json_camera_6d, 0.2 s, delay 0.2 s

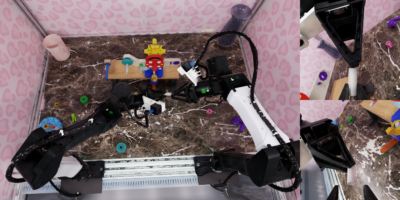R 101 -21 706, -87 17 47, 37 -40 84, 36. L 52 -23 720, 92 -23 31, 8 89 44, 11. Camera 879, 0 -34 -94
{"right": {"position": [0.101, -0.021, 0.706], "rotation": [-0.332, -0.902, -0.276, 0.375, -0.395, 0.839], "gripper": 0.036}, "left": {"position": [0.052, -0.023, 0.720], "rotation": [0.377, 0.381, -0.844, 0.079, 0.895, 0.439], "gripper": 0.011}}

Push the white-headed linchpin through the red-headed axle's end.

{"right": {"position": [0.089, -0.027, 0.709], "rotation": [-0.313, -0.895, -0.317, 0.402, -0.427, 0.810], "gripper": 0.036}, "left": {"position": [0.052, -0.023, 0.720], "rotation": [0.377, 0.381, -0.844, 0.079, 0.895, 0.439], "gripper": 0.000}}
